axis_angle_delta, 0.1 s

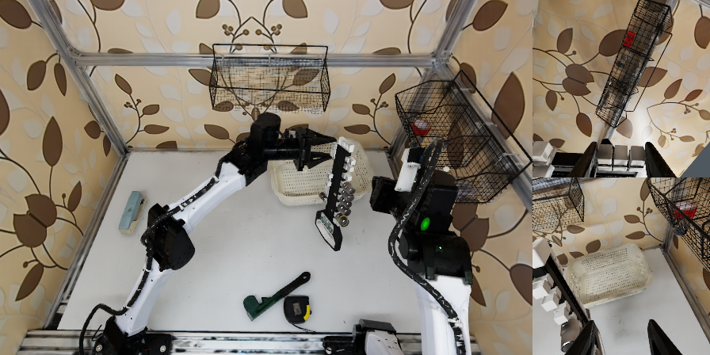R 291 -327 364, 90 -2 -43, -11 -98 -19, 46. L 415 -214 351, 11 -99 -8, 37 -3 93, 40. Camera -116 -59 889, 63 1 -78, 1 -100 -1

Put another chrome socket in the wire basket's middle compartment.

right position: -2.2 5.3 -2.2; rotation: -0.16 -0.45 0.88 21.1; gripper: 4.6
left position: 0.0 0.0 0.0; gripper: 0.0
